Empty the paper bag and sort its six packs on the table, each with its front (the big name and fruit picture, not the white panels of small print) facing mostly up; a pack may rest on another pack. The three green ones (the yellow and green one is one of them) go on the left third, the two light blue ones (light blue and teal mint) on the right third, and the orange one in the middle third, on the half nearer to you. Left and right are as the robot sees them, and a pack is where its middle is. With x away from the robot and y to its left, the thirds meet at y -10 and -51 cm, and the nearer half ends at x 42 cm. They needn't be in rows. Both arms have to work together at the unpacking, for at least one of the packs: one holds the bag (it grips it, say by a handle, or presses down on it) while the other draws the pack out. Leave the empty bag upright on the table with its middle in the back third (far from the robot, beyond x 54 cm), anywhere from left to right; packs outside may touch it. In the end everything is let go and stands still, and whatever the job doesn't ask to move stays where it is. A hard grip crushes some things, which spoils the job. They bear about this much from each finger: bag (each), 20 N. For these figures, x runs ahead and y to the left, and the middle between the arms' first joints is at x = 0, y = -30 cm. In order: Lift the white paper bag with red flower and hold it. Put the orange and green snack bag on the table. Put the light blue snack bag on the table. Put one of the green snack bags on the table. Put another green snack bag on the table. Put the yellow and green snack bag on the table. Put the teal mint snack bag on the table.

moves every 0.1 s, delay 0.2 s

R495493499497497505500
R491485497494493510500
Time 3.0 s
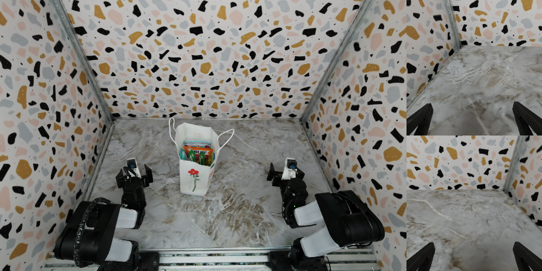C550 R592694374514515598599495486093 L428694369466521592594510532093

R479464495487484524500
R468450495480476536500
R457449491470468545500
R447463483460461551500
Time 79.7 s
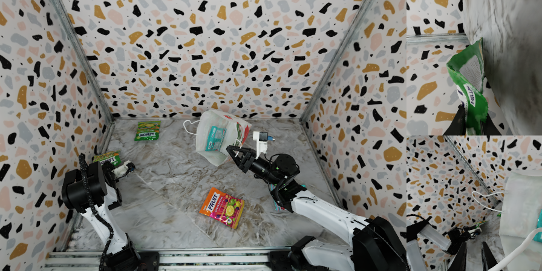C550 R524646361419488558538564567019 L390710384463529588511596474015

R501503502495501502500 L498492503504500501516
R501503502495501502500 L494473511511500505500
R501503502495501502500 L493469513512500506500
R501503502495501502500 L493469513512500506500
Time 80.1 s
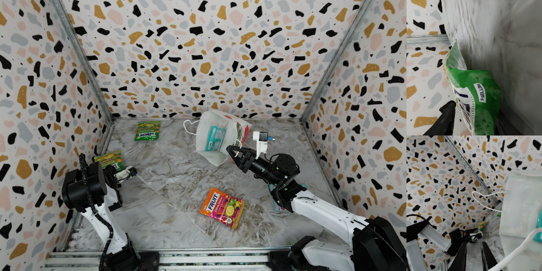C550 R524646361419488558538564567019 L392719380465541584517591463041

R501503502495501502500 L497469503512500506500
R501503502495501502500 L502470493512500505500
R501503502495501502500 L510473473510500505500
R501503502495501502500 L518475457508500504500
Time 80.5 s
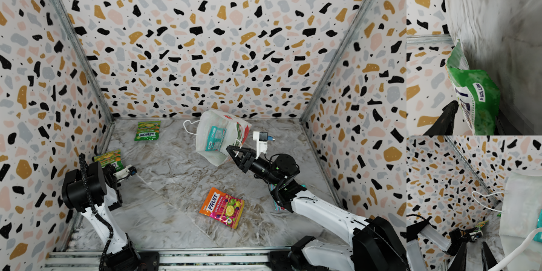C550 R524646361419488558538564567019 L391717381465538585516592465041

R501503502495501502500 L534467470507502496500
R501503502495501502500 L548459489506504488500
R501503502495501502500 L564456509503506478500
R501503502495501502500 L574470510495506469500
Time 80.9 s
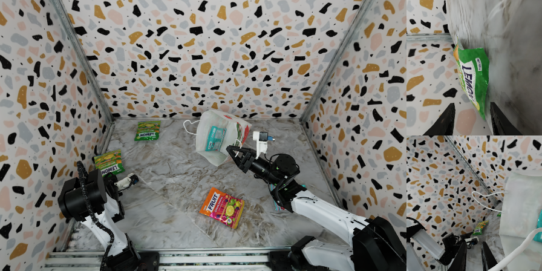C550 R524646361419488558538564567019 L399713370466537587517593467041

R501503502495501502500 L574485503486505465500
R501504502495501502500 L571490498482504464500
R501503502495501502500 L569487489482504467500
R501503502495501502500 L568483485483504470500
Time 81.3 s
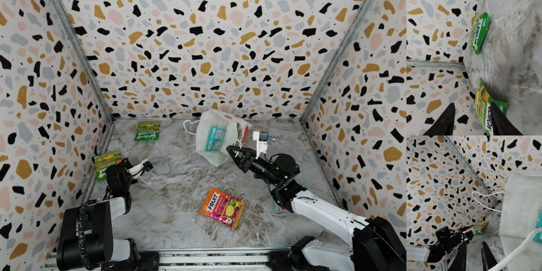C550 R524646361419488558538564567019 L424695376489538592536588468041

R501503502495501502500 L567477483485504472500
R501503502495501502500 L567470484487503473500
R501503502495501502500 L567466486487502473500
R501503502495501502500 L567463487487500473500
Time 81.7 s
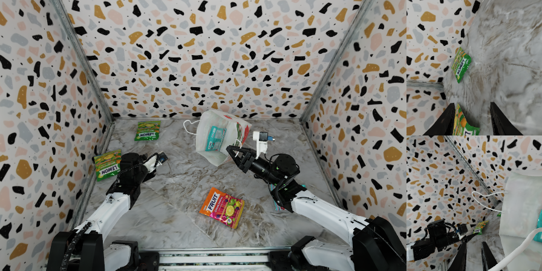C550 R524646361419488558538564567019 L448685374512549586555569453041

R501503502495501502500 L566461489486498473500
R501503502495501502500 L566461491484496474500
R501503502495501502500 L566463493481495474500
R501504502495501502500 L565464493480494474500
